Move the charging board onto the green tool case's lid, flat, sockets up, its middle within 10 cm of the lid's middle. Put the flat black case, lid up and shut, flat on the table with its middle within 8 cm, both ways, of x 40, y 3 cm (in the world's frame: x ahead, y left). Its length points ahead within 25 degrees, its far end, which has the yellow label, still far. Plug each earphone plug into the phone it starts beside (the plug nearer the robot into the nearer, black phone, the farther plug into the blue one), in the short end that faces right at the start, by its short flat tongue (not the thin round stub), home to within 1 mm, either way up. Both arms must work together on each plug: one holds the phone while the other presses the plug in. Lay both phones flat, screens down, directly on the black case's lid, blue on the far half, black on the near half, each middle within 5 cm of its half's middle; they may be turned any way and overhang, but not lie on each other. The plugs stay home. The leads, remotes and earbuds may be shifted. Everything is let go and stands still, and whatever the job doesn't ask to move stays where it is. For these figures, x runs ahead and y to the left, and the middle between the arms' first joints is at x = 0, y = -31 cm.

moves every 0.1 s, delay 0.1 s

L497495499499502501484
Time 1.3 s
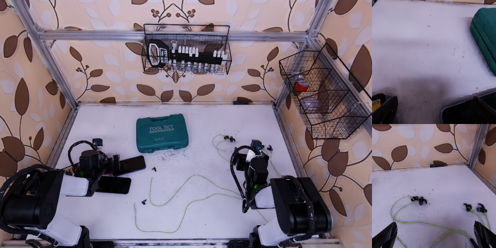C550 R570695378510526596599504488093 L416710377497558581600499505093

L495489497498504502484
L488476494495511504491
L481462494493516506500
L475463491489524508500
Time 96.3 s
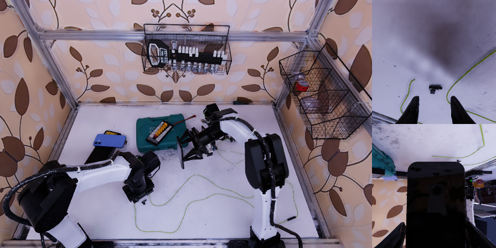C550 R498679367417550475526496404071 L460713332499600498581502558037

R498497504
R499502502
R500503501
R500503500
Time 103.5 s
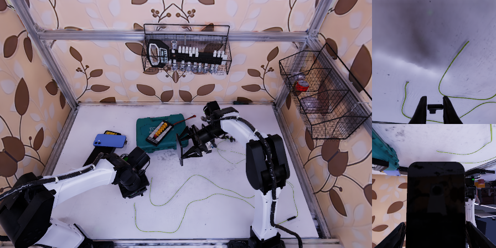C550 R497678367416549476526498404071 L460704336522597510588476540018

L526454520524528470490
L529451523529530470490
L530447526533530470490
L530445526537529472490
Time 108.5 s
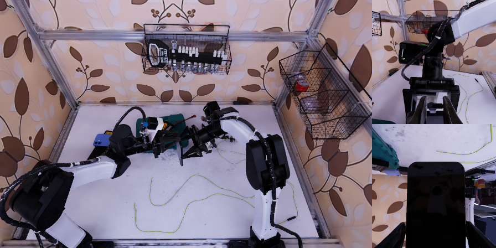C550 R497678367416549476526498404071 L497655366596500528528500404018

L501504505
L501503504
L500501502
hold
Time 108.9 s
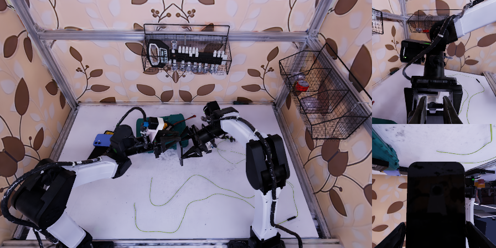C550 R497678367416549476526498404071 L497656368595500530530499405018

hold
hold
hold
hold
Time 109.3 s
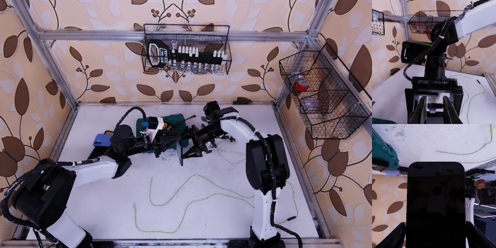C550 R497678367416549476526498404071 L497656368595499530530499405018

L501504500
L502507500
L502507500
L501507500
L500506500
L500506499
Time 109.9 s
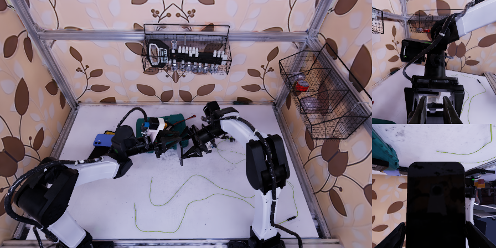C550 R497678367416549476526498404071 L497657368595499530530499405018

L500508499
L500507499
L499507498
L499507498
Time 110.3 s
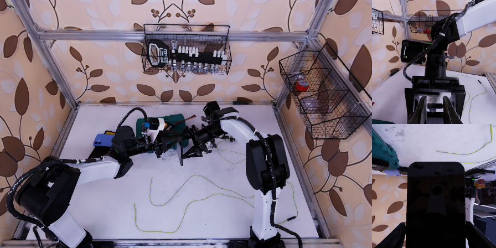C550 R497678367416549476526498404071 L498658368595499530530500405018

L499507498
L499507498
L499507498
L499505499
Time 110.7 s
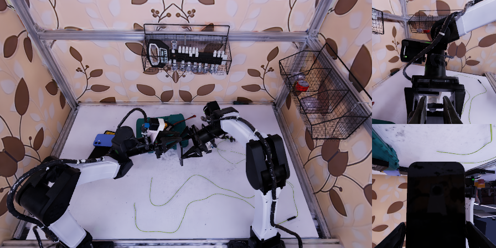C550 R497678367416549476526498404071 L497658368595498530530500405018

L500505499
L500505500
L500505500
L500504500
L499504501
L499504501
L500504501
L500504501
L500503501
L500503501
L500503501
L500503500
L500503500
L500503500
L500502500
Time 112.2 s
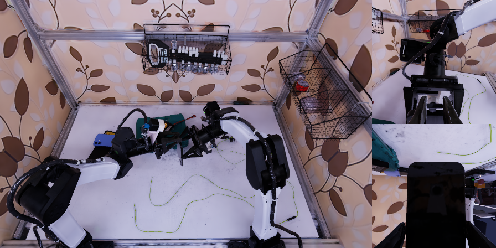C550 R498679367416550476526498404071 L498659368595499530530500405018

L500502500
L500502500
L500502500
L500502500
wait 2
L499504500
L499506500
L499509500
L500512500
R500498500 L500514500
R499497500 L500515500
R499496500 L500516500
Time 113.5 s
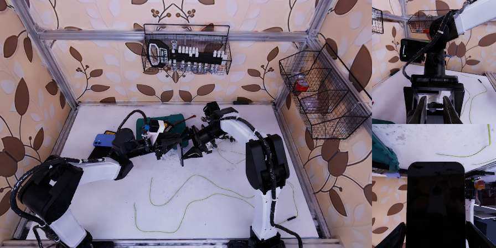C550 R498680368417551476526498404071 L498660368595497530530501405018

R499495500 L500517501497501501490
R499495500 L500518500497501502490
R499495500 L501519498496501502490
R498495500 L501519498495500503490
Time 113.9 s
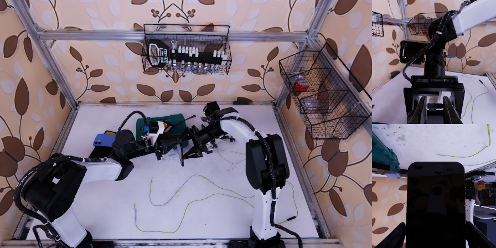C550 R498680368417551476526498403071 L498660368595495529530503405018

R498495500 L500520499495500503490
R498495500 L499519501494500504490
R499496500 L500519501494500504490
R499496500 L500519500494500504490
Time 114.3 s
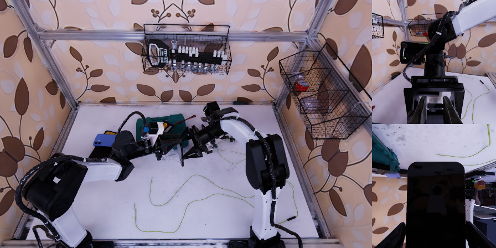C550 R498680368417551476526498403071 L498660368595494530530504405018

R499496500 L500519500494501504490
R499496500 L500519500494500504490
R499496500 L500519500494501504490
R499496500 L501518499494501504490
R499496500 L500518500494501504490
R499496500 L501518500494500503490
R499496500 L500518500494500503490
R499496500 L500517500494500503490
R499497500 L500514500495500503490
R499497500 L500514500495501503490
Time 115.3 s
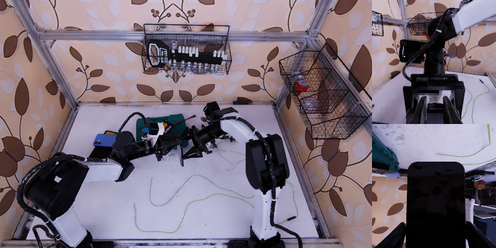C550 R498680367417550476526497404071 L498661368595494530530504405018

R499497500 L500514500495501503490
R499497500 L500514500495501503490
R499497500 L500514500495500503490
R500497500 L500514500495500503490
R500497500 L500514500495500503490
R499497500 L500514500495500503490
R499497500 L500514500495500503490
R499497500 L500514500495501503490
R500497501 L500506500495501503490
R500497500 L500499500495501503490
R499497500 L500494500494500503490
R499498500 L500490500495500503490
L500492500496500502490
R502501502 L500494500
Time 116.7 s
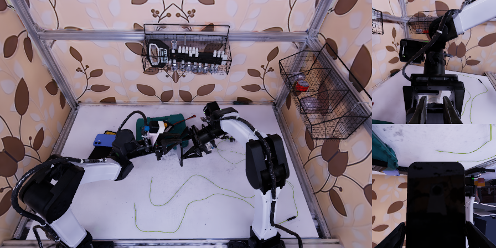C550 R497678367416548475527497404071 L498659368595498530530501405018

R502502502 L500495500499500501540
R502503501 L500495500499500501540
R501504500 L500494501500500500540
R501505499 L500494502500500499538
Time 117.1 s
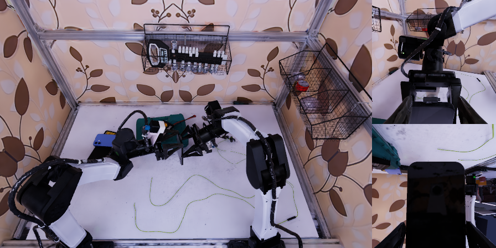C550 R498677368415547477525497403071 L498660367596500529529499404062

R500505498 L501493502501500499531
R499507497501499497490 L501486501504500497514
R502515498499500495490 L501474500509500494500
R505520501498501494490 L500469500511500493500
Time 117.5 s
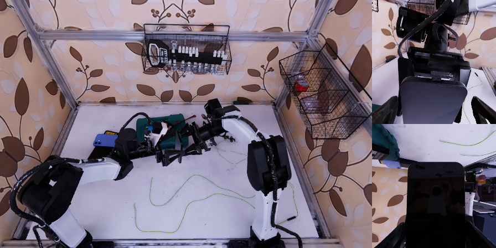C550 R496673367414544476527502404071 L497667367595508529530491405092

R506521502497502493490 L500470500511500493500
R506521502497502494490 L501471501512500493500
R505518502497501494490 L501474501512501494500
R504514502497501496490 L502483502511501495500
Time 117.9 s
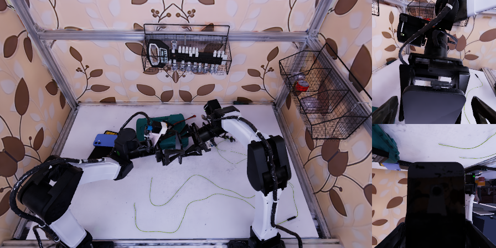C550 R497676367415547477527501404071 L498664368595505529530494405092

R502510501498501497490 L502493503510501496500
R501505501 L503506503508501497500
L504517503507501497500
L503519501506501498500
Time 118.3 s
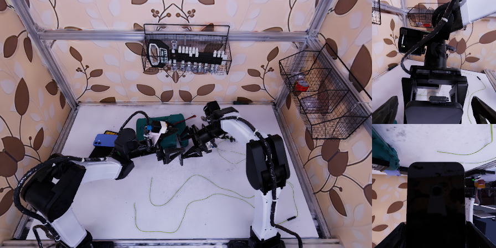C550 R498678368416549477526499404071 L499666369596502529529497404092

L502516499506500498500
L500509497506500498500
L499503497506500498500
L499502497505501499500
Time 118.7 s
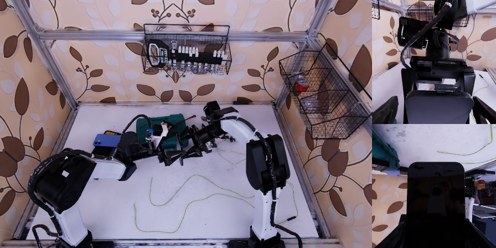C550 R498678368416549477526499404071 L499669370596500529529498404092

L499502497504500499500
L499504497503500500500
L499504497
L499505498
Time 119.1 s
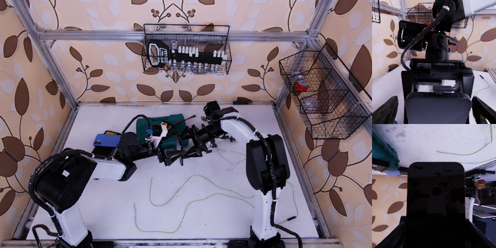C550 R498678368416549477526499403071 L499668369596499529529500404092

L500504498
L500502499
hold
L501499500500500500460
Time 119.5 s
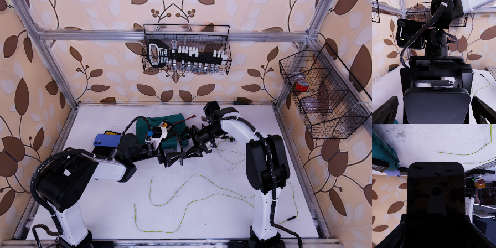C550 R498678368416549477526498403071 L499669369596499529529502404092

L501500500500500500460
L501500500500500500476
L500500501499500500480
L500500501499500500480
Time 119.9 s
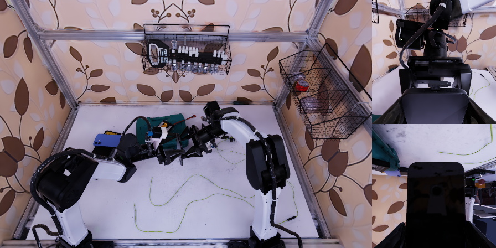C550 R498678368416549477526498403071 L499669369596499529529502404071

L500500501499500500480
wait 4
L500500501500500500523
L500500501500500500523
L500500501500500500519
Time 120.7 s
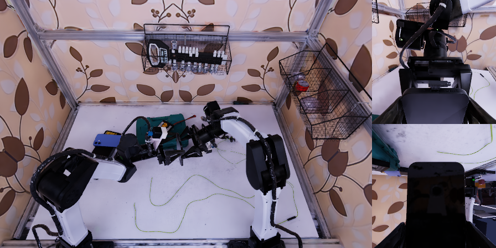C550 R498678368416549477526498403071 L499669369596499529529502404092

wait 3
L500495499
L499492499
L498484498
L497476497500500499500
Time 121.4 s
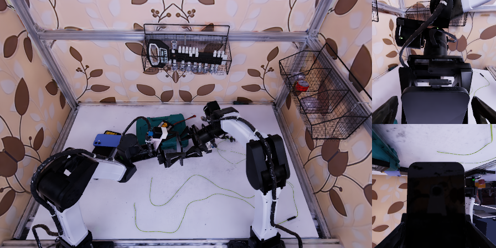C550 R498678368416549477526498403071 L499671369596500529529500404092

L497466496500500499500
L497461496
L497467496499500499500
L497476497
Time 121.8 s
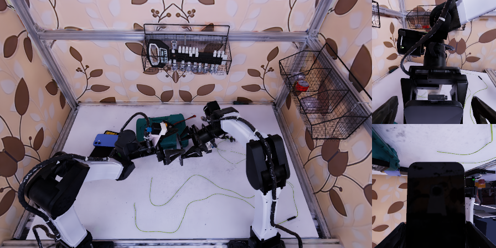C550 R498678368416549477526498403071 L498661368596499529529501404092

L498487497
L498491498
L498491498500500500460
L498488498501500499460
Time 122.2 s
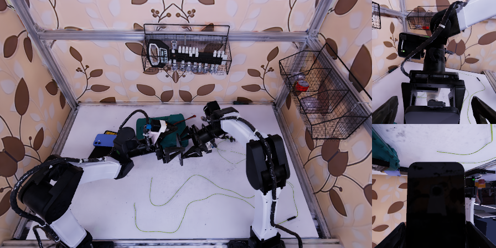C550 R498678368416549477526498403071 L498661368596501529529498404075

L498487497502500498460
L499489496501501499481
L499490496502501499490
L499492497
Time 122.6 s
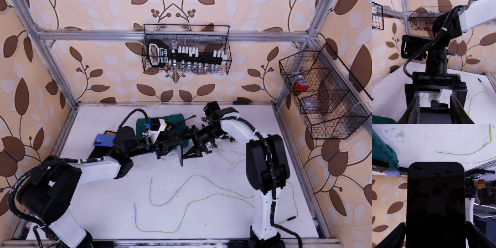C550 R498679367416549476526498404071 L498659368595500530530498405036

L500496498
hold
L501502500
L501504500
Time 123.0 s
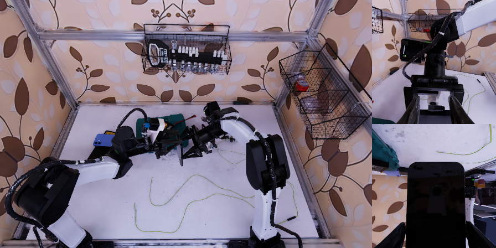C550 R498679367416549476526498404071 L498658368595500530530499405036

L501505500
L500506501
L500507501
L500506501
L500506501
L500506501
L500506501
L501507500
L500508500
L500507500
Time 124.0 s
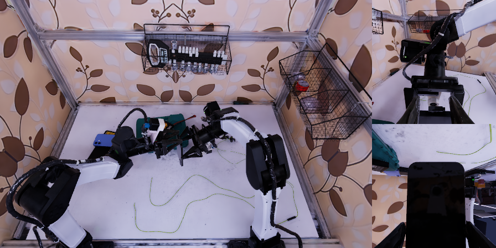C550 R498679367416549476526498404071 L498658368595499530530500405036

L499505500
L500504500
L500502500
hold
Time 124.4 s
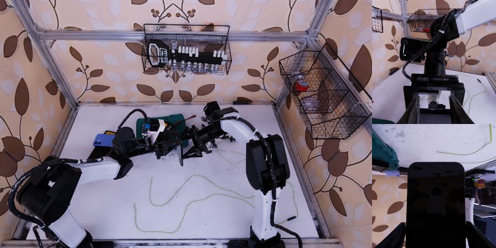C550 R498679367416549476526498404071 L498659368595499530530499405036

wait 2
L500502500
L500503500
L500502500499500500474
L500501501500500500474
L500499501500500500486
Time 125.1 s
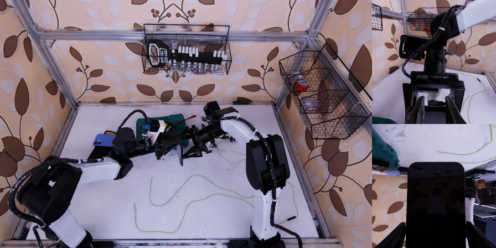C550 R498678368416549476526498403071 L498660368596500529529499404018

L500499501500500500493
L500499500500500500493
L500499500500500500493
L500502500
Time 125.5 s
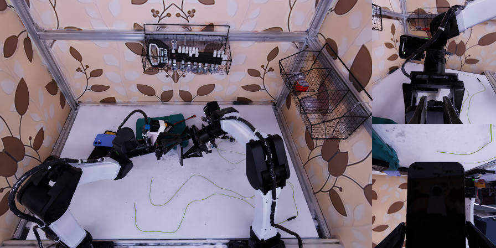C550 R498678368416549476526498403071 L498660368596500530530499404018

L500505501
L500508501
L500511500
L500514500
L500517500
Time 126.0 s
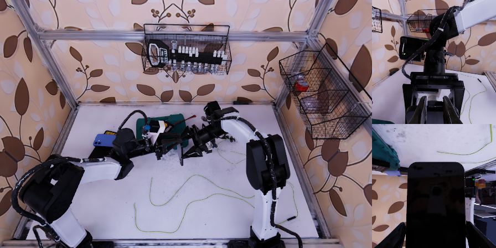C550 R498678368416549477526498403071 L498660368596497529529501404018

L500517500497499501490
L500519500496499502490
L500521500495500503490
L500522501494500503490
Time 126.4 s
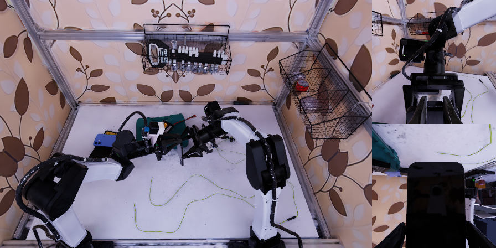C550 R498679368416550477526498403071 L498660368596495529529504404018

L500523501494500504490
L500523500493500504490
L500523500492500504490
L500523500492500505490
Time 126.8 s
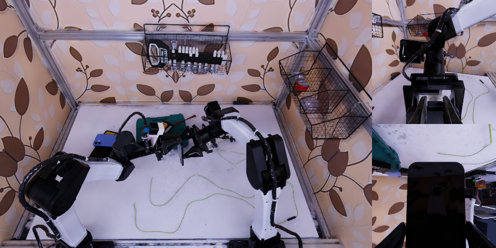C550 R498679368417550477525498403071 L498661368596493529529505404018

L500523500492499505490
L500524500492499505490
L500523501492499505490
L499523501492500505490
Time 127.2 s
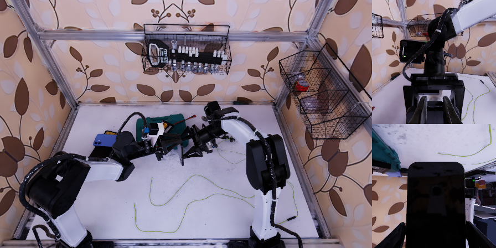C550 R498679368417550477526498403071 L498661368595493529530505405018

R499497499 L500522501492500505490
R499497499 L500520500492500504490
R499496499 L501519500493500504490
R499496499 L500518501493500504490
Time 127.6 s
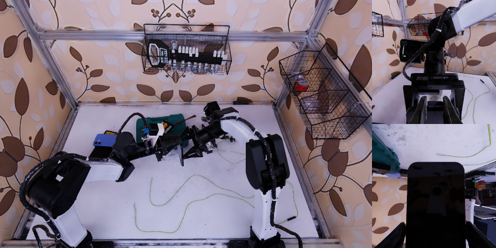C550 R498680368417551477526498403071 L498662368595494530530504405018

R499495499 L500517501494500504490
R499495499 L500516501494500504490
R499495499 L501516500494500504490
R499495499 L500516500494500504490
R499495499 L500516501494500504490
R499495499 L500516501494500504490
R499495499 L500516500494500504490
R499495499 L501516500494500504490
R499495499 L500516500494500504490
R498495499 L500516501494500504490
R498493499 L500516501494500504490
R499491499 L500516500493500504490
R499489499 L500516500493500504490
R499487499 L500516501494500504490
R498486500 L500516500493500504490
R498485500 L500516501494500504490
R498484501 L500516501494500504490
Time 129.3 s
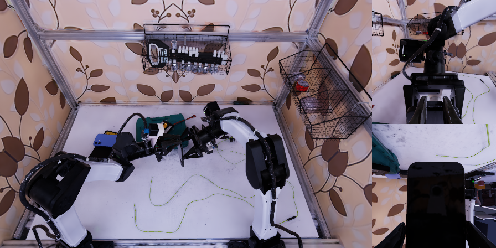C550 R498680368417551476526497403071 L498662368595494529530504405018

R498485501501499503490 L500516501493500504490
R498485502501500503490 L500516501493500504490
R498485502502500503490 L500517501493500504490
R498485502502500503490 L500517501493500504490
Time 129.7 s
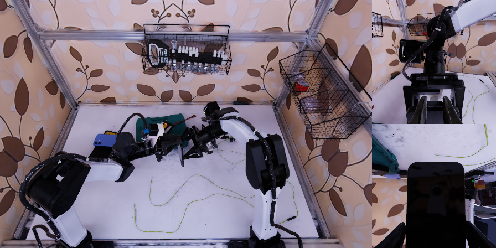C550 R498680367417551476526496403071 L498661368595493529529505405018

R498486502502499503490 L501517501493500504490
R498487502502499503490 L501518501492500504490
R498490501502500503490 L501521502491500505490
R498494500 L500525502490500506490
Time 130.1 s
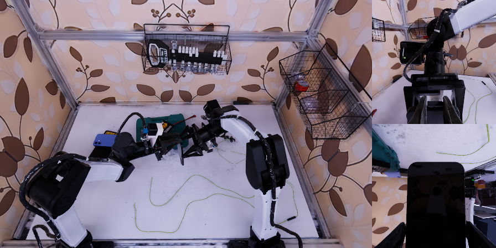C550 R498677368417551476526497403071 L497659368595490530531507405018

R498495499 L501526502489500506490
R499496499 L501526501489500506490
R499496499 L501526501489500506490
R499496499 L501526501490501506490
R498496498 L501526501490501506490
R499496498 L501526501489501506490
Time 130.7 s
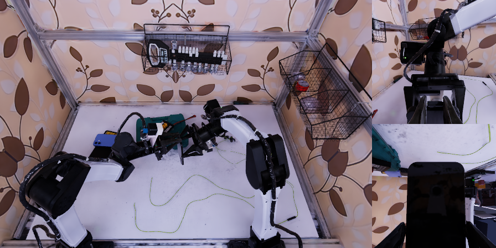C550 R498677368417551477526498403071 L497659368595490530531507405018

R499496498 L501526501489501506490
R499497498 L501527501489501507490
R499497497 L501527501489501507490
R499497498 L502527500489501507490
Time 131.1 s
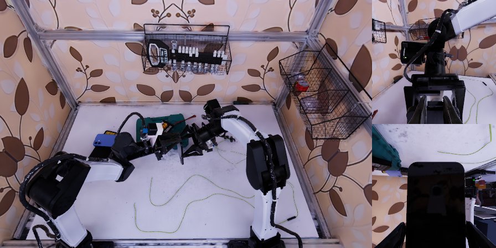C550 R498677368417551477525499403071 L497659368595490530531508405018

R499497498 L502527500489501507490
R499497498 L501527501489501507490
R499497498 L501527502489500507490
R499497498 L501514501489501507490
R499497498 L501501500489501507490
R498497498 L500497501489501506490
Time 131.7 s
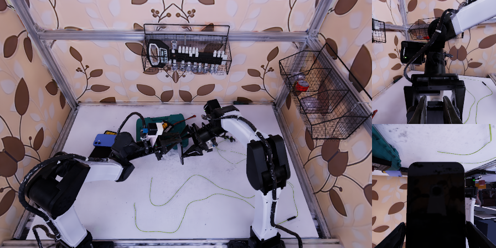C550 R498676368417550477526499403071 L498658368595492530530506405018

R499500498 L500496501491501505490
R500505500 L501501501492500504490
R500508501 L501504502493500504490
R500508501 L500505502494500503540
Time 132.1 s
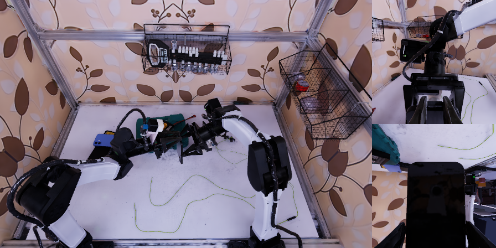C550 R498674367415548477526500403071 L498656367595495529530503405018

R500508501 L500505502495500503540
R501509502 L500504502496500502540
R499510500499499497490 L500502502497500502538
R499513500500499495490 L500491502501500499531
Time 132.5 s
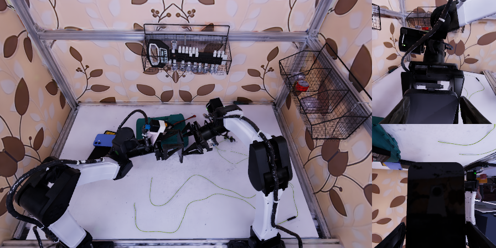C550 R498672368413544477525499403071 L497664367595505529530494405079

R500516501501499493490 L501474501507500495514
R503518502500500492490 L501468501510500493500
R506519505500502492490 L501467501511500493500
R507519506500502492490 L500468501511500493500
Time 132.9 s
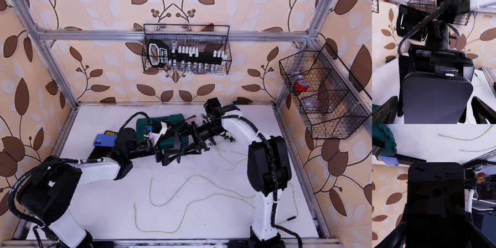C550 R496671367413544476527501404071 L497664368595506529530493405092

R507518506499502492490 L501473501511500494500
R506516504499502494490 L501480500509500495500
R504511503499501496490 L501492500507501497500
R502505501 L501500502506501498500
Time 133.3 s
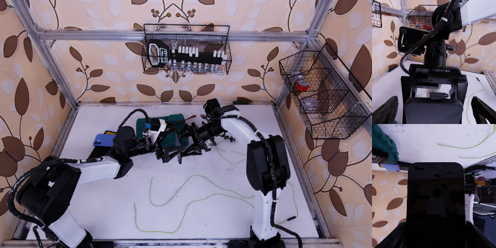C550 R497675368416548476527499404071 L498660368596501529529498404092

R501502500 L502511502505501499500
L504522502
L504527502
L502526500
